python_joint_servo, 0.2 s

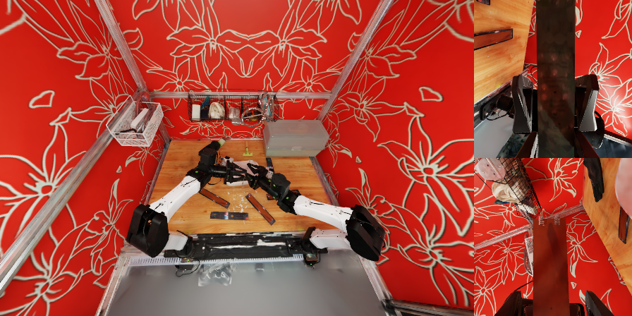R joints 46 75 37 33 4 111, 305 -11 247, 74 66 -8, -29 21 -93, 54. L joints -24 81 58 -4 61 -80, 269 16 265, 2 -98 -22, 26 -21 94, 30. Camera -106 68 851, 63 -3 -78, -3 -100 2
right.servo_j([0.800, 1.311, 0.648, 0.576, 0.062, 1.930])
right.gripper.move(0.054)
left.servo_j([-0.422, 1.421, 1.013, -0.074, 1.070, -1.402])
left.gripper.move(0.030)

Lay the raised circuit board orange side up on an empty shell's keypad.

left.servo_j([-0.421, 1.427, 1.020, -0.083, 1.065, -1.394])
left.gripper.move(0.019)
